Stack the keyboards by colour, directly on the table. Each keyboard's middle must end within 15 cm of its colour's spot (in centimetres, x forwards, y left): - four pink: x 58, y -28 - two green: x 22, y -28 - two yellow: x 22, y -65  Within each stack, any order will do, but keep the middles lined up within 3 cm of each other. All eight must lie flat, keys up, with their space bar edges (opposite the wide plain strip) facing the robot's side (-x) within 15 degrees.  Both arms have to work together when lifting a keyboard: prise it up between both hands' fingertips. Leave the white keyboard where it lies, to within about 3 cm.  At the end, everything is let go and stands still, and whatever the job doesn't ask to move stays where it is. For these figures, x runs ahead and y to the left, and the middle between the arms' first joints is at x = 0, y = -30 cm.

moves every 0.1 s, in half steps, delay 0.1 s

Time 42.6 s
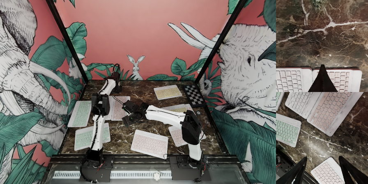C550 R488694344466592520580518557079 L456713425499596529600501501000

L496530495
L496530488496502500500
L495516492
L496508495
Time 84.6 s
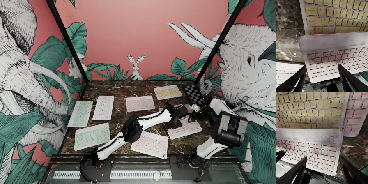C550 R606703350478597497595522520080 L565706339523597504595477522078

R390492539495512530500 L506422565519514460500
R388490542495510530500 L503422566519516460500
R387490547497510531500 L500426567518518461500
R386490548497510531500 L497428567518518461500
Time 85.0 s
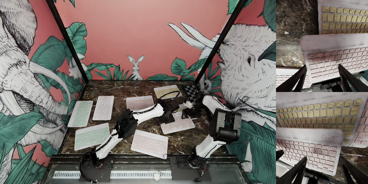C550 R595703357476597497596524517080 L554706348523597504595477520078

R385490550497510531500 L496430566519518462500
R403488537497508531500 L515432547516516463500
R401486539498508529500 L514432545515516465500
R398486541500506531500 L509436546514518466500
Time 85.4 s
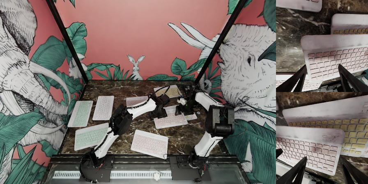C550 R586704363474597496596526514080 L543706357524597504596476517078

R399484540500504531500 L510438537513516468500
R393484541500502531500 L499442535509516470500
R392484543500504531500 L492448531507516474500
R397484539500502531500 L493450522504516474500
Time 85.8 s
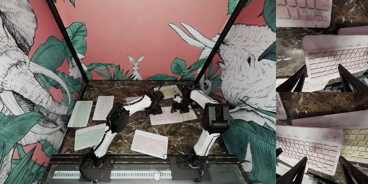C550 R578704369473596496596527511080 L535706364524597504596476515078

R392484535498502529500 L488462526503516476500
R391484533495502530500 L487472527501518479500
R401482529496500528500 L494474520501516479500
R394484532496500528500 L488476526500516478500
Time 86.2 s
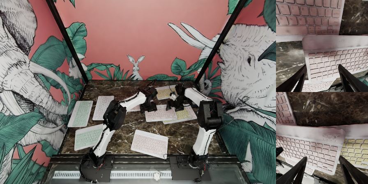C550 R569704374472596494595529508080 L526707371524597503596476513078

R389482536496500528500 L486478526498518480500
R399482535499500528500 L495480516497516479500
R393484541499500528500 L488480519496516481500
R391484544500500526500 L487482520496518481500
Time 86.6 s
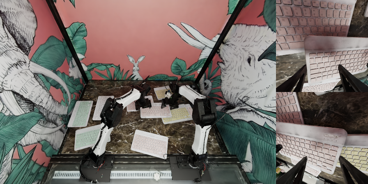C550 R560704378470595492595531505080 L517707378524597503596476511078

R403484545503500525500 L497482512496518481500
R396484548505500525500 L490488515495516482500
R393484548504500527500 L488492516492518483500
R403484547505500525500 L496494507489516484500
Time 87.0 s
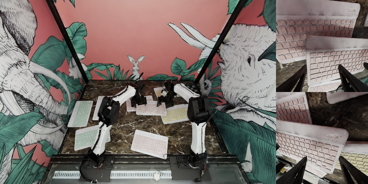C550 R552705382469594490595532503080 L508705385525597504596475508078

R395484549507498526500 L488494511489516484500
R392484550505498525500 L483496508486516484500
R406482547507498523500 L497494498486514484500
R405484544508498524500 L494496498486512484500
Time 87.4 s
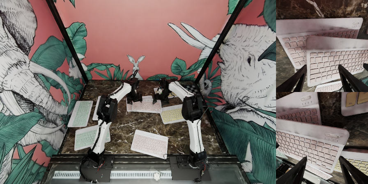C550 R543705388468594490595533501080 L500706392526597504596474506078

R405484541507498523500 L496496495485512483500
R405482549509496523500 L496496500486512484500
R402486549512496522500 L492496502486510484500
R413486539510494521500 L503498492485510486500
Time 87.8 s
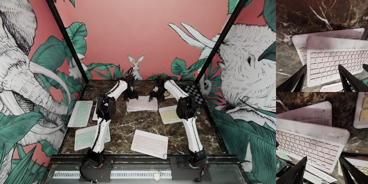C550 R535705394466594490594534500080 L492706399526596505596474506078

R422486533510494521500 L512498484485510486500
R428480549520494525500 L524498492491510485500
R430474565530494527500 L532500499498508485500
R435474568537494528500 L536504499501508484500
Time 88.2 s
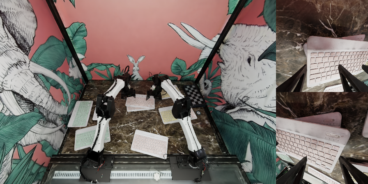C550 R531705398466594492594535500080 L487705404526596506596474505078

R441476569541492529500 L541508495504506483500
R455498552531494522500 L537530479496506488500
R463492543528494520500 L531542463487506491500
R467476541527494517500 L525534457484506495500
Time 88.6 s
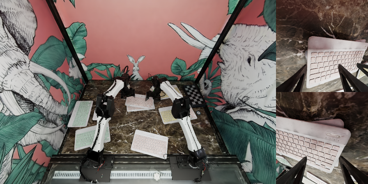C550 R530712400465593493594535500080 L486709407527596510596472505078

R475470539526496514500 L520522458484506495500
R480476535523496512500 L515522455483504496500
R483482534521496511500 L513518454482504498500
R486484534520496510500 L510514454482504498500
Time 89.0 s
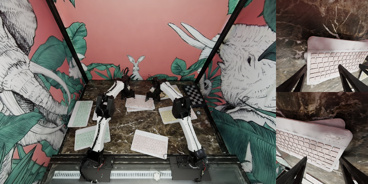C550 R530714400464593494593536501080 L486712406527596509596473505078

R491486532519496507500 L506512457484504499500
R496488533517498506500 L500512455483504501500
R501490532516498505500 L496514455482502503500
R507492530515498502500 L489512455481502504500
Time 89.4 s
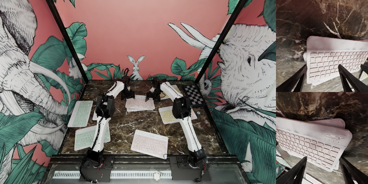C550 R530714400464593494593536501080 L487713406527596508596472505078

R511494531515498502500 L485512453481502504500
R511494531515498502500 L485512453481502504500
R511494531515498502500 L488512452481502504500
R508494531515498502500 L491512451481502504500
R508494531513500501500 L491512451481502504500
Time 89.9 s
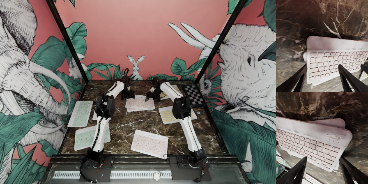C550 R530714400464593494593536502080 L487713406527596508596472505078

R506494528513500501500 L491512451481502504500
R504494527512500503500 L491512451481502504500
R503494521509500501500 L490512456481502504500
R502494515507500500500 L490512456481500504500
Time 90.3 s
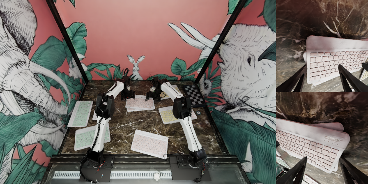C550 R530714402463593497593537503080 L486714405527596508596472505078

R500494507 L493510462483500504500
R502494504 L495500485493500503500
R503496502 L501490506
R502496501 L501488513507500500500
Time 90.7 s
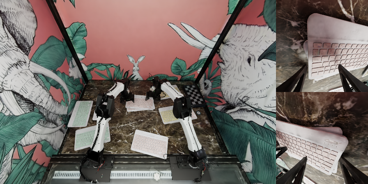C550 R530713403463593499593537505080 L485716398525597498597475507078

R502496501 L502488515507500500500
L502490515507498500500
L502490515507500500500
R500502496 L501492513506500499500
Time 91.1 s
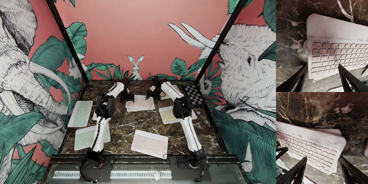C550 R530712404463593501593537505080 L485716399525597498597475507078

R500504496 L501494510
R500504496 L500496507
R500504496
R500504496
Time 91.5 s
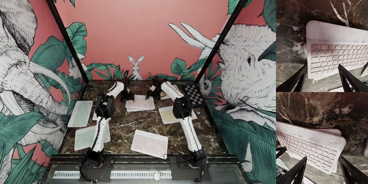C550 R530712404463593501593537505080 L485715400526597500596474506078

R500504496
R500504496
R510494495 L489492495
R520484491496500500500 L479482492
R523480491 L479472492
R521474492 L478464490499500502500
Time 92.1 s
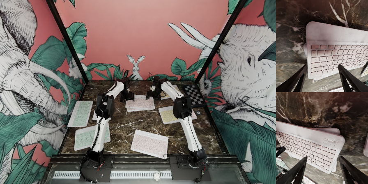C550 R531712403464593499593536504080 L485714400526597500596474506078

R515462469498500499500 L487456468498502503500
R511448445499502497500 L497450448499504502500
R511442424500504496500 L506450428499508502500
R510440425507506497500 L512458418499508502500
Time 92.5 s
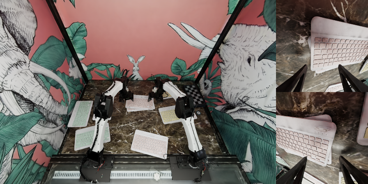C550 R536711397466594494594534500080 L483709396525597500597475506078

R501450427509506496500 L521470419500510500500
R497468446509506496500 L516486437500508500500
R498480447508506495500 L514492440500506500500
R504486441508508495500 L514492438502506501500
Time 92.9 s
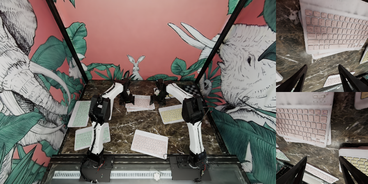C550 R538704384468595494595532498080 L486704384525597498597475501078

R509486427506510494500 L515492424501506503500
R502480444508508495500 L514488440
R500480448509508496500 L516490441502504501500
R504488441509510496500 L514496438500504500500
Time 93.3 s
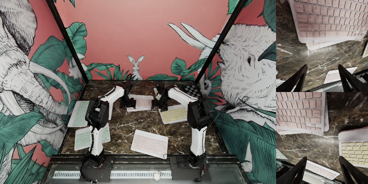C550 R539703372471596495596529495080 L489702374524597497597476496078

R510496421506510494500 L512502422499504502500
R507492440505508496500 L509500437
R504490446509510496500 L513500439500502500500
R507496440509510496500 L513502439500502500500
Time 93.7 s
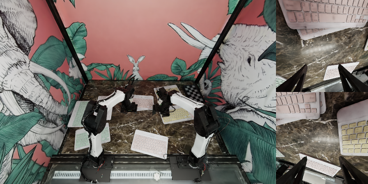C550 R541702360473596496596527492080 L492701364524597496597476492078

R513502420506512494500 L512506425499504502500
R507496440507510497500 L510504435
R507498445508510498500 L511506438499502502500
R507502440508512498500 L509508437501500503500
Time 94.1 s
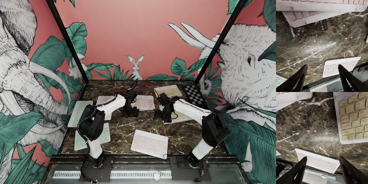C550 R542701348475597498596524489080 L494701354524597495596476487078

R512508422508512495500 L511514424498502503500
R508504439505510496500 L508510436
R510506443507512497500 L508512439499500502500
R513512439507514497500 L508516439499500502500
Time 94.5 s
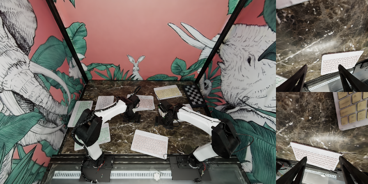C550 R544702336476597500596523486080 L497701344523597495596476484078

R517516421508514495500 L507520426501502503500
R513510439507512497500 L507516438
R511514445507514497500 L506520442499500502500
R513520449507516497500 L506524449499498502500
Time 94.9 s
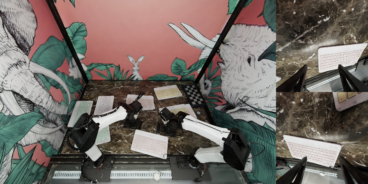C550 R545703324477597502596523484080 L499703333523597494595476479078

R515526443505514496500 L503528447500498504500
R512520455506514499500 L503526450500500504500
R508514477506512499500 L502518468
R505516484506510499500 L498520477
